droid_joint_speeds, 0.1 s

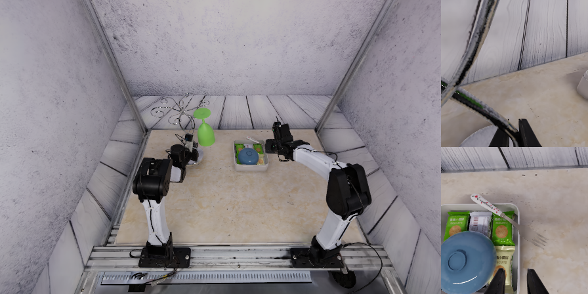R joints 19 105 79 -21 10 15, 482 -179 160, 69 4 -72, 0 -100 -5, 20. L joints -4 117 51 53 16 4, 520 219 124, 92 -35 -20, -36 -93 -3, 8. Camera -145 83 882, 65 0 -76, 0 -100 0

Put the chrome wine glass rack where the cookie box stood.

[0.00, 0.00, 0.00, 0.00, 0.00, 0.00, 0.76, 0.06, 0.07, 0.08, -0.03, 0.75, 0.12, 1.00]
